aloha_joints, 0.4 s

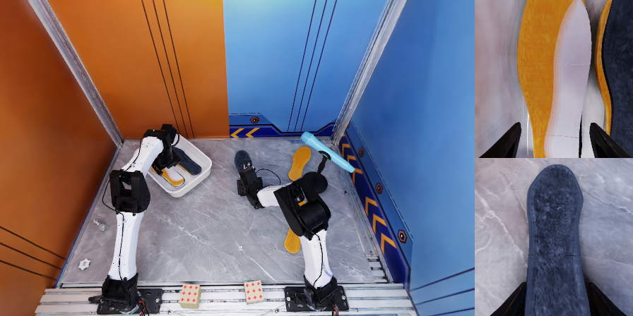R joints 29 120 63 12 16 14, 461 -101 15, 74 9 -67, 14 -99 2, 60. L joints -7 145 137 -74 -11 -50, 517 271 58, 15 19 -97, 70 -71 -3, 72. Camera -129 -56 878, 65 0 -76, -1 -100 -1
[-0.129, 2.539, 2.383, -1.287, -0.198, -0.876, 0.78, 0.506, 2.090, 1.097, 0.215, 0.272, 0.245, 0.66]

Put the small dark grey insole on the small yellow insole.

[-0.299, 2.239, 2.269, -1.406, -0.130, -1.050, 0.90, 0.535, 1.939, 0.944, 0.554, 0.367, 0.144, 0.46]
